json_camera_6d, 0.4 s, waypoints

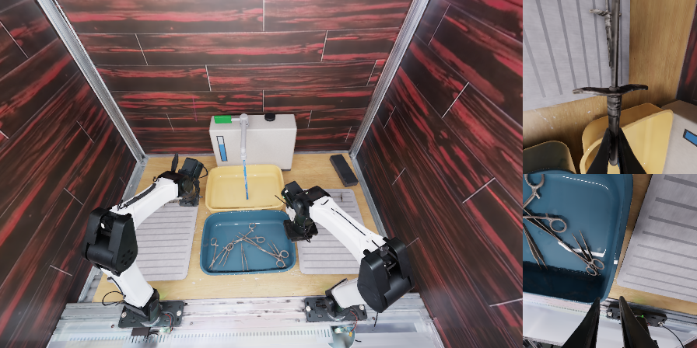R 122 231 800, -7 67 74, 98 -10 19, 24. L -281 94 928, -14 27 95, 1 -96 27, 10. Camera 894, 0 -63 -77
{"right": {"position": [0.122, 0.231, 0.800], "rotation": [-0.197, -0.736, 0.647, 0.978, -0.098, 0.186], "gripper": 0.024}, "left": {"position": [-0.281, 0.094, 0.928], "rotation": [-0.990, -0.051, -0.134, 0.013, -0.963, 0.270], "gripper": 0.010}}

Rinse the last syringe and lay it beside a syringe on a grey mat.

{"right": {"position": [0.089, 0.238, 0.809], "rotation": [-0.527, -0.645, 0.552, 0.849, -0.376, 0.371], "gripper": 0.022}, "left": {"position": [-0.343, 0.121, 0.914], "rotation": [-0.997, -0.050, -0.054, 0.019, -0.883, 0.469], "gripper": 0.000}}
